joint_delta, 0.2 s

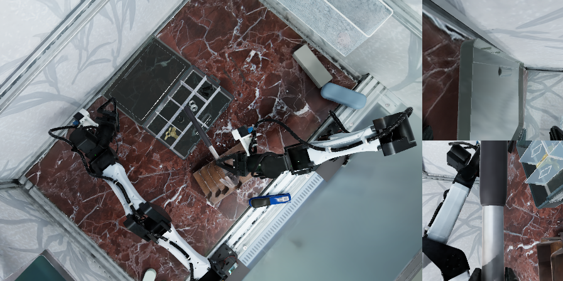R joints 59 71 33 19 17 85, 245 -2 188, 72 62 -31, -11 -34 -93, 17. L joints -6 162 140 -12 47 -57, 659 112 58, 48 -78 -39, 11 -39 91, 94. Camera 265 17 1157, 5 -5 -100, -74 -67 0

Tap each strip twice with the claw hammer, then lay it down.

R534488537298581527483 L500500500500500500501
